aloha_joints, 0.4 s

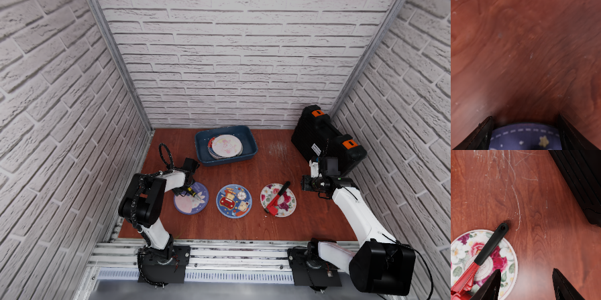R joints -3 65 47 -41 0 1, 287 -323 136, 50 -5 -87, -8 -100 1, 55. L joints -13 98 47 -24 -25 -56, 325 299 14, 33 34 -88, 72 -70 0, 70. Camera -127 59 886, 63 1 -78, 2 -100 1
[-0.230, 1.705, 0.820, -0.416, -0.428, -0.969, 0.73, -0.056, 1.138, 0.826, -0.716, 0.008, 0.015, 0.58]

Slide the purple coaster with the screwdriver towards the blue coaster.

[-0.223, 1.578, 0.945, -0.715, -0.395, -0.979, 0.74, -0.056, 1.138, 0.826, -0.716, 0.008, 0.015, 0.57]
